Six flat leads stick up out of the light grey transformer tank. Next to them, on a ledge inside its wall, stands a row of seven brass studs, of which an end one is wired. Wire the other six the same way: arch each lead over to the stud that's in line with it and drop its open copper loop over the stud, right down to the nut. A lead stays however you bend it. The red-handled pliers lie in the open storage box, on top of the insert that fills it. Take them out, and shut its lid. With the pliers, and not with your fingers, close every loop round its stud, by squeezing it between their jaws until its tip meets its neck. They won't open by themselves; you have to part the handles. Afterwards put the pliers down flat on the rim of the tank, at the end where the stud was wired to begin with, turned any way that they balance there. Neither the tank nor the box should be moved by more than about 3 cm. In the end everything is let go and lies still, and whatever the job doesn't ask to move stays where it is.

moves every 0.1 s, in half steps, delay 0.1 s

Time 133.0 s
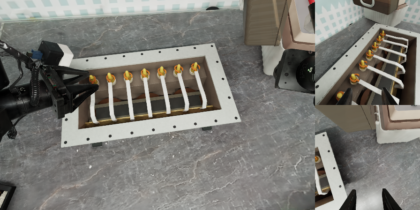C564 R573589313517582555597496476038 L465601315575539554558499419041

R567468518520516500500
R563466519520514500500
R566466522520516500500
R582462525522518498500
R562462521522514498500
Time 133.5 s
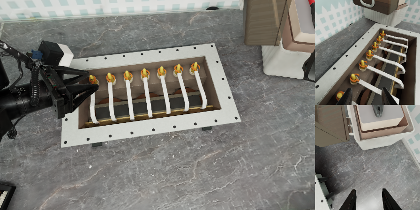C564 R589587314526580555593495463038 L465601315575539554558499419041

R558460531522514498500
R563458539524516498500
R570456546524520498500
R571456564524518496500
R562456579524512496500
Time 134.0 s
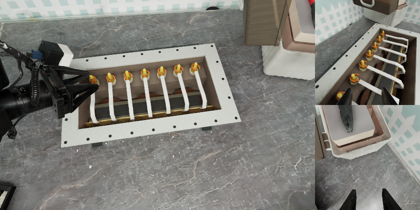C564 R602586318533578553588496452038 L465601315575539554558499419041

R552458577524508496500
R545460586522504496500
R536460593522502498500
R534458601522500498500
R530464603520500498500
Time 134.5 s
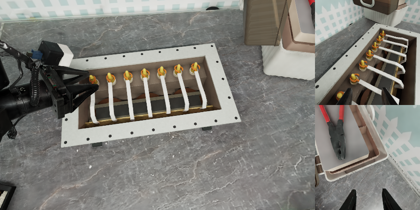C564 R610585332534577554586497449038 L465601315575539554558499419041

R523466604520500496500
R521468608518502496500
R517468584518502496500
R517468582518502496500
R517468584516502497500
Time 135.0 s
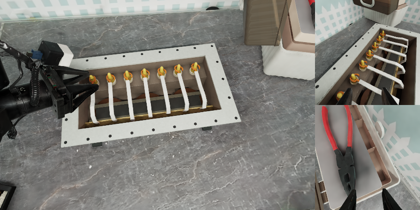C564 R612587347534576555586497450038 L465601315575539554558499419041

R520468598516502497500
R517476580514502497500
R515482561510502497500
R514480551510502497500
R514474553512502497500
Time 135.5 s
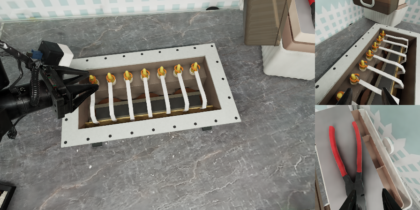C564 R615586362534575557587498450038 L465601315575539554558499419041

R512478547510502497500
R511482539510502499500
R511482535510502499500
R509482531510502499500
R511478531510502497500
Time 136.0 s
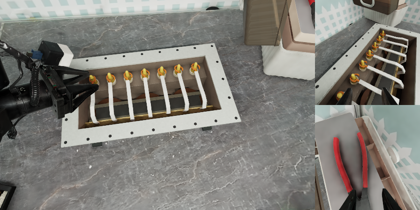C564 R615586368534575557587498450038 L465601315575539554558499419041

R512478529510504497500
R512480529510504497500
R510482523508504497500
R508482519508504497500
R509480515508504497500
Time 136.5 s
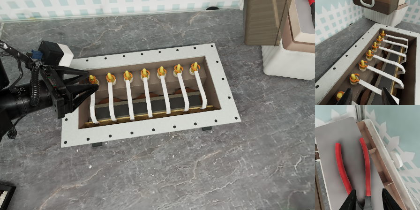C564 R616587371534575557587498450038 L465601315575539554558499419041

R509478513510504497500
R509478513510504497500
R509478513510504497500
R509478513510504497500
R509482513510502497500
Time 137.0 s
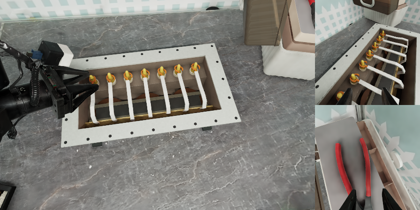C564 R616585371534574558587498450038 L465601315575539554558499419041

R507488509508502499500
R506494504
R504498500
R502502498
R502502496
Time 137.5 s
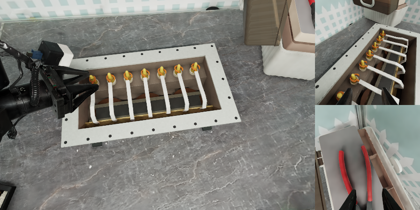C564 R616584373535571560586500450038 L465601315575539554558499419041

R502504496
R500504496
R498504496
R498504496
R498502498
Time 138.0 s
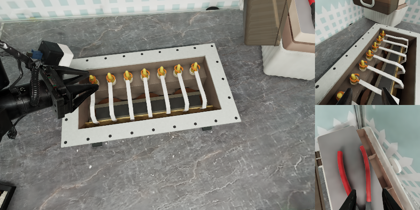C564 R617584373536572560586500449038 L465601315575539554558499419041

hold
R498496500
R498496500
R498496500
R498496500
R498496500
R498496500
hold
R502508504
R503522510
R505534514500502500493
R506544519500502500493
R507550517500502500495
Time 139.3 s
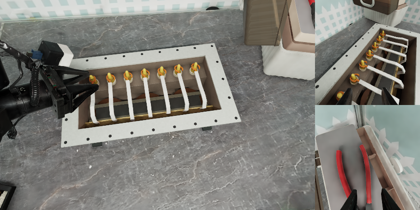C564 R617586373536571560586500449032 L465601315575539554558499419041

R507556513
R505560510
R505552508
R505536510
R505524508
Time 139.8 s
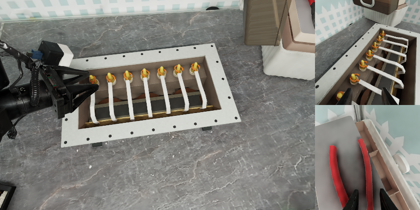C564 R617593374536572560586500449031 L465601315575539554558499419042

R505516508500502500493
R505516506498502500493
R506518504
R504518504
R504516504
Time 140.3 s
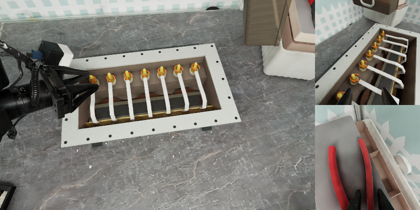C564 R617594374536572560586500449025 L465601315575539554558499419042

R504512504
R504504502500500500476
R502498502502500500476
R502498500500500500492
R500498502500500500492
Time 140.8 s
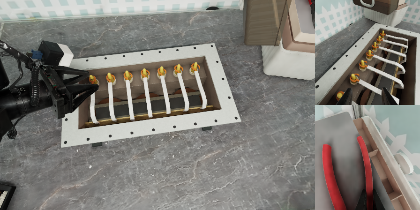C564 R618596375536572559585500448009 L465601315575539554558499419042

R500498502500498500492
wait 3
R496482496
R495464492
R493446485
R493430483
R493434489506500499492
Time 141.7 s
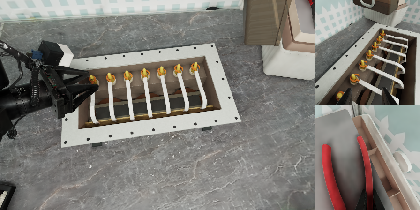C564 R618594373536575556585498448009 L465601315575539554558499419042

R494440498510500499492
R496452500512500499492
R496454502512500497492
R496450506514498497492
R498450506514498497492
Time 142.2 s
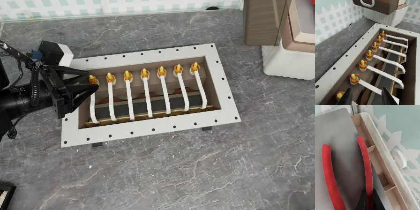C564 R618593372536576554585497448009 L465601315575539554558499419042

R498452506514500497492
R498452506514500497492
R498454506512500497492
R500456502512500497492
R502462502510500499492
R502474502508500499492
R502492502
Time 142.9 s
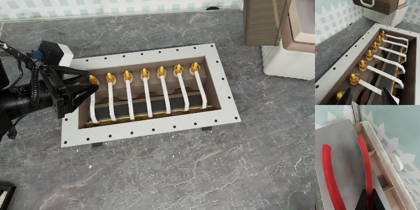C564 R618586372536572559585500448009 L465601315575539554558499419042

R500506502
R500514500
R500514500
R500514500
R500514500
R500514500
R500514500
R500512500
R500512500
R500512500
R500512500
R500512500
R495508469 L500486496
R489506441496496500492 L499472494
R488496427 L497464492
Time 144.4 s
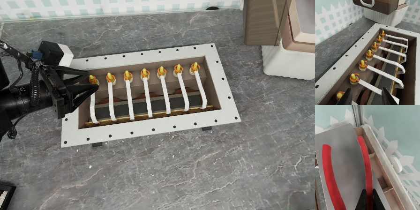C564 R617591369536574557585498448009 L465602315575540553558498419042

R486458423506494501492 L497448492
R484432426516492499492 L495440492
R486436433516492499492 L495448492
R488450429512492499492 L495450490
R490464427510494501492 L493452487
